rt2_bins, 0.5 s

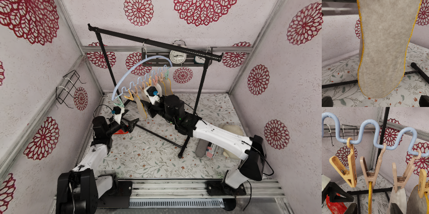R 323 121 392, 68 73 -8, 74 -66 14, 38. L 332 216 242, 72 -69 -9, -69 -72 6, 93. Camera -121 49 865, 64 0 -77, -1 -100 0

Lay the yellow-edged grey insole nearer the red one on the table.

0 128 128 128 128 128 128 154 129 128 128 128 128 128 0
